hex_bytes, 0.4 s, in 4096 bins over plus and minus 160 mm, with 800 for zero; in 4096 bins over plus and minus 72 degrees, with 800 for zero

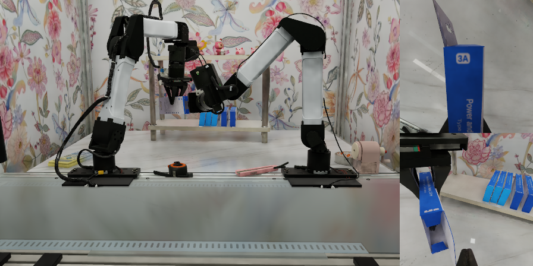R -5 147 1302, -23 19 95, 97 -3 24, 0. L -91 146 1390, -7 99 9, 82 0 57, 21. Camera 333, 0 19 98, 100 1 0

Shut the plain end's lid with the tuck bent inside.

81A74C7E9800805807FFF800800800800800800CBA
